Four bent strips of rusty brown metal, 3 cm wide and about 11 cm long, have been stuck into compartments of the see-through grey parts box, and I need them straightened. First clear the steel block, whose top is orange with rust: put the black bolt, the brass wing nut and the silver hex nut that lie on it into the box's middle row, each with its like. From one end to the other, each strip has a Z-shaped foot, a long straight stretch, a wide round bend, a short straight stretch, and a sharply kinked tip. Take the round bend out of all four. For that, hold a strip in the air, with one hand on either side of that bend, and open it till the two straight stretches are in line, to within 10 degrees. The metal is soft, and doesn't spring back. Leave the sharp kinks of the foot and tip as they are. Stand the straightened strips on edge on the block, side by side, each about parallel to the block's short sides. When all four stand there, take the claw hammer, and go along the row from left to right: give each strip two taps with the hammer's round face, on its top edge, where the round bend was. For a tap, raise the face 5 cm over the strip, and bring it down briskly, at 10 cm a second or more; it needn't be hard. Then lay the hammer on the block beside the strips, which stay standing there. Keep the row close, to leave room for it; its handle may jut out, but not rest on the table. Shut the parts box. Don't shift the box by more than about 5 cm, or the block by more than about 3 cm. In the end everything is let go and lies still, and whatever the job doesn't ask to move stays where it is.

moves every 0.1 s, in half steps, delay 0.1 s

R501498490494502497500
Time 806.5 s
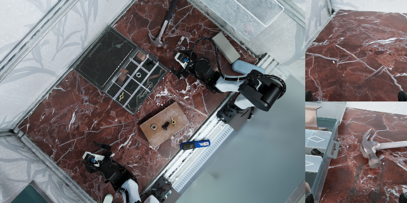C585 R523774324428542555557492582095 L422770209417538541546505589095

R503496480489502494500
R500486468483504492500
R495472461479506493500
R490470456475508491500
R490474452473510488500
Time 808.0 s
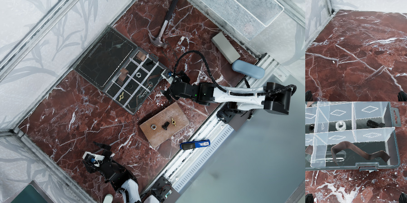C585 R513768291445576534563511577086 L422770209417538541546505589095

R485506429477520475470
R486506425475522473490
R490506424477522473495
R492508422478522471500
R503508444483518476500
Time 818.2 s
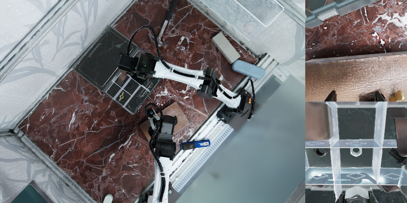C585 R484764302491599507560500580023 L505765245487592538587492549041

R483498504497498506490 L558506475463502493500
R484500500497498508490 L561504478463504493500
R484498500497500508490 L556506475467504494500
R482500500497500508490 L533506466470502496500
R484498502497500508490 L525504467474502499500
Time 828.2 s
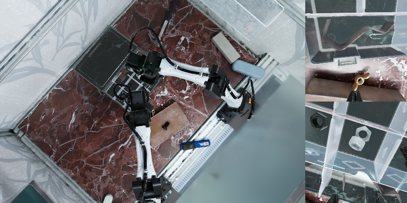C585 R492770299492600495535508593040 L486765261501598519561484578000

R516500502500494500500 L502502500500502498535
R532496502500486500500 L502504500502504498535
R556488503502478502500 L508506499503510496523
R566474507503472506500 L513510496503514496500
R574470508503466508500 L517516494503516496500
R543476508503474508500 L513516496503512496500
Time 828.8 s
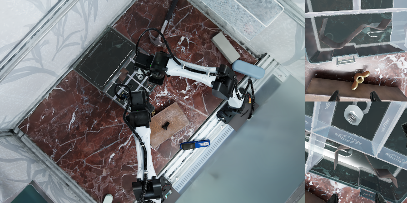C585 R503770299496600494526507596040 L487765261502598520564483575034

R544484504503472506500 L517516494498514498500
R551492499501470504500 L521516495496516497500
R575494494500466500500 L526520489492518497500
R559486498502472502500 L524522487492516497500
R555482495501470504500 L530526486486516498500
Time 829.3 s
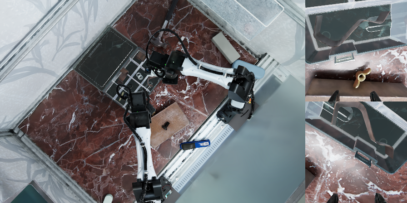C585 R517767298496600494509507599040 L488766260504598520569483570034

R562488490502468502500 L534532484480518497500
R579492486500464498500 L537536483474518499500
R562492492500472500500 L530536488476516499500
R560490490500470500500 L528540488472514500500
R569494485500468498500 L528540488469514502500
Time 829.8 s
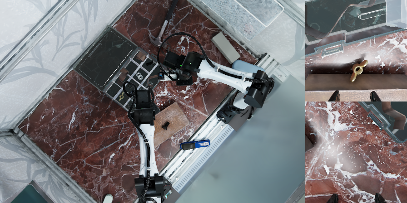C585 R531763296495600494490505599040 L493767259506599513576487564034

R584496477501464494500 L531540492467514502500
R567494483501472496500 L526538487469512502500
R563492480501472494500 L516536484473508503500
R559498482499472494500 L509532481477504503500
R561500478499472492500 L506530485481504504500
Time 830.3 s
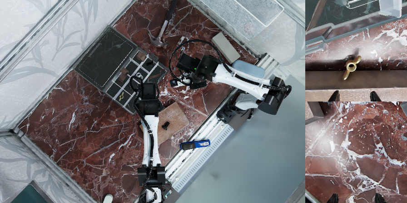C585 R543760293495600496472503596040 L497769261507600502580493560034

R555498481499476492500 L506530487483504504500
R547500484499480494500 L508532489483504504500
R538502487499480494500 L506532489485502504500
R534504488499480492500 L503530490487502504500
R528504490499480492500 L503530490488502502500
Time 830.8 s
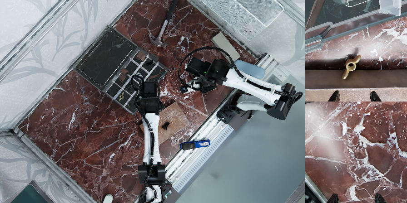C585 R552759290496600496459502591040 L498769261507600500581495559034

R523504491499482492500 L503530490488500502500
R524504489497482492500 L503526492490500503500
R524504489497482494500 L501516494494500501500
R521504491497486494500 L501504496
R517506492499474492500
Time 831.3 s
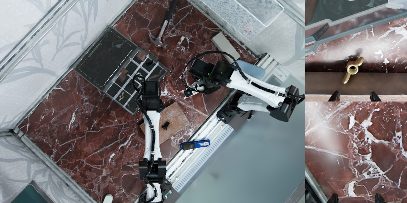C585 R555758289496600497450500587040 L499773260506600494581499558034

R513506496501462492500
R509506495503452490500
R509506495503446490500
R507506495503448492500
R506506497503452492500
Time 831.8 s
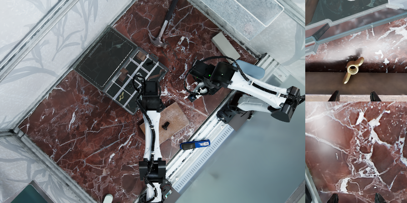C585 R557758289498600500431499572040 L498773260506600494581499558034

R506506497501466492500
R505506495501478492500
R505506495499488494500
R505506495499492494500
R505506495497496494500
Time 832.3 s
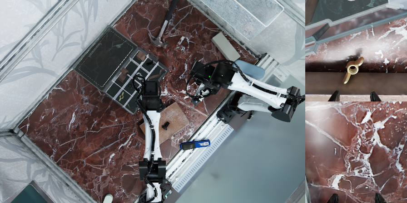C585 R557758289498600502420497560040 L499773260506600494581499558034

R505508495497498494500
R505506495497498494500
R503506496497498494500
R503506496
R500504498
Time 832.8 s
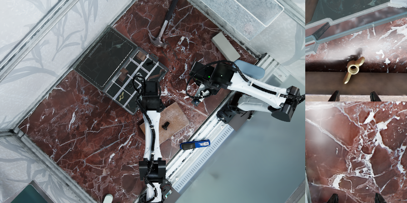C585 R557759289500600501419500559040 L499773260506600494581499559034

L500496502
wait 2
L500496502
hold
L500508502502502500500
L498520502502504500500
L498538502
L497546504502506500500
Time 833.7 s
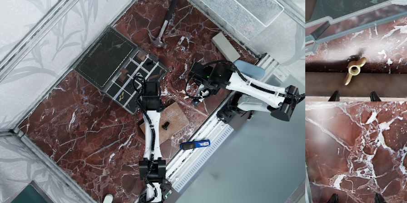C585 R558759288501600500419501558040 L499775259506600493581500559034

L499534508504506501500
L499532510506506501500
L499534510506504501500
L499534506
L499528508
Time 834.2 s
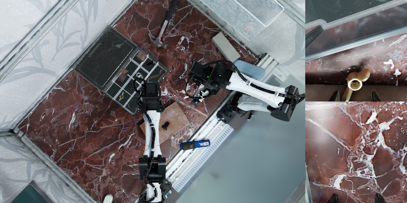C585 R558759288501600500419501558040 L499782258506600493581500558034

L499524510
L499524508
L499526506
L497526504
L497522504
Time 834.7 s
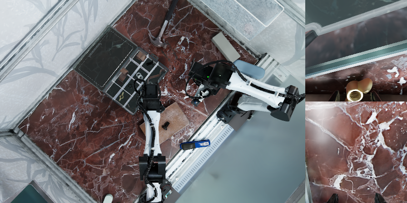C585 R558759288501600500419501558040 L499785258506600494581499558034

L498522502498504500500
L500520500
L500518500
L500518500
L500518500
L500518500
L500518500
L500518500
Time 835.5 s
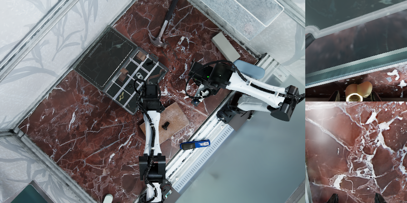C585 R557759288501600500419501558040 L499785258506600495582498558034

L500518500
L500512500
L500506500
hold
hold
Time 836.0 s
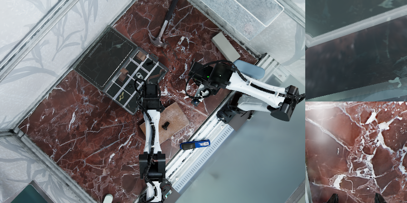C585 R557759288501600501419501558040 L499788259505600494582499557034

L500500498500500500465
L500500500500500500465
L500500498500500500482
L500500498500500500481
L500500498500500500481
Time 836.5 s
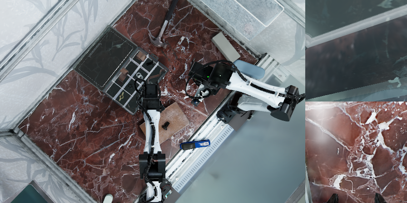C585 R557759288501600501419501558040 L499788259506600494582498557019

R489500488496502503500 L498490498
R477502477493502507500 L499478496498500500490
R457504456484502512500 L498454498
R441506440480504517500 L496428499
R441506442480506517500 L496424499
R438504439480508517500 L494422501
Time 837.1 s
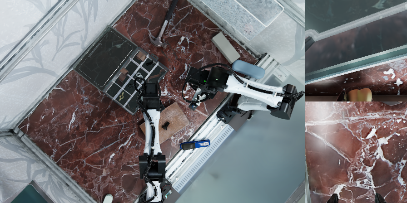C585 R553760282498600495418502557040 L499783260506600494583499556019

R434504437480510517500 L490424499500498500490
R437504441482508516500 L490428499
R434504439486508514500 L467442504506492497490
R432504436490508511500 L446452509513488496490
R434504439493508509500 L438456514517486494490
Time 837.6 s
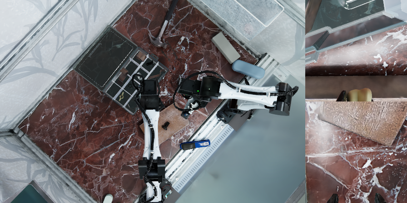C585 R543762270493599487418501557040 L496773262506600496582498557019

R434504439493510507500 L428454523523484495490
R433504441495512507500 L427450533527484496490
R430504438495510507500 L424446542533482496490
R444504452495510505500 L438446542531486498490
R443504456497510506500 L436448544530484500490
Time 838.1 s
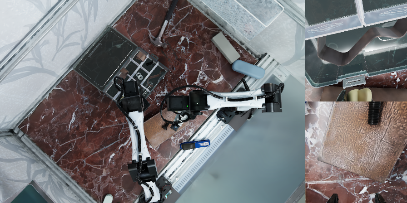C585 R532763257492599485417502556040 L481771263508600502574493567019

R444504454497508506500 L435448546528484502490
R440504450499506506500 L433450548528484502490
R447506457499506506500 L436462542524484503490
R456504470499506506500 L445476533518486502490
R464502479499506506500 L458484529514488502490
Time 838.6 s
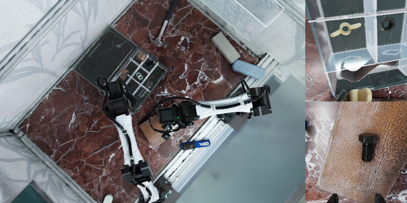C585 R524765248492599485418502557040 L469765268506599514567485572019

R470500484499506506500 L466482530514490502490
R474500486499504506500 L470478528512490502490
R475500489499504506500 L473478525512490502490
R477500489499502506500 L475480519510490501490
R479500491499502506500 L478482513508490501490
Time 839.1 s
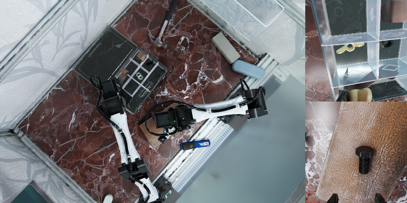C585 R520765245492599485419502558040 L462765272504598519564483575019

R481500493 L478482515508492501490
R482500496 L476482517508492501490
R484500496 L480482511508494501490
R486498498 L487484508506494501490
R486498498 L491484507506494501490
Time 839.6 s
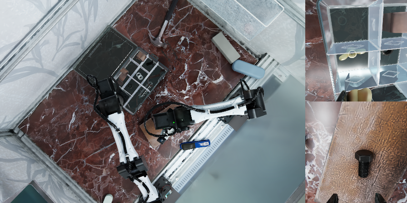C585 R519766244492599485419502558040 L459764273503598520563483576019

R486498498 L495484507506496501490
R488498498 L495484509506496501490
R490500499 L493484509506496501490
R494500499 L495484507506496501490
L495490505
